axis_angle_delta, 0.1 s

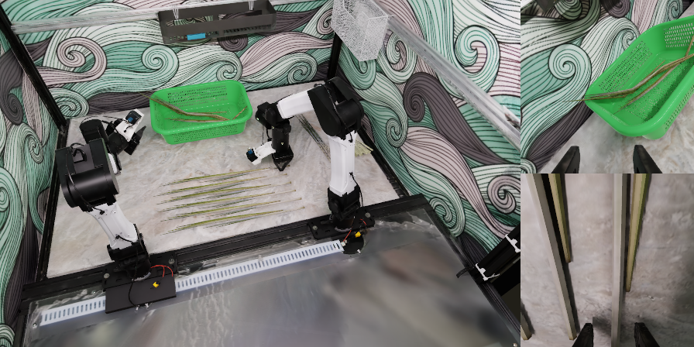R 278 -189 18, -3 -2 -100, 100 -1 -3, 32. L 412 255 190, 83 -53 -16, -52 -66 -54, 41. Camera -509 94 929, 63 -17 -75, -26 -97 0

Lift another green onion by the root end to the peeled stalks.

right position: 0.6 0.2 -0.1; rotation: 0.56 -0.81 0.19 1.3; gripper: 3.2
left position: 0.0 0.0 0.0; rotation: -0.21 -0.06 -0.98 0.1; gripper: 4.2
